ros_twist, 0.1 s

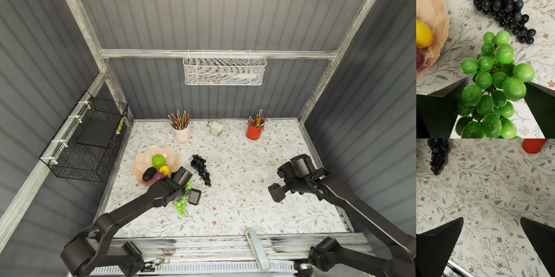R 259 -230 169, 45 27 -85, 50 -86 0, 86. L 265 184 82, 41 -14 -90, -31 -95 0, 69. Camera -68 75 882, 63 -1 -78, -2 -100 0

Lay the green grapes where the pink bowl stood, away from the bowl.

right_twist: {linear: {x: 0.000, y: 0.000, z: 0.000}, angular: {x: 0.00, y: 0.00, z: 0.00}}
right_gripper: {position: 0.086}
left_twist: {linear: {x: 0.148, y: -0.217, z: 0.055}, angular: {x: 0.02, y: 0.01, z: 0.11}}
left_gripper: {position: 0.064}
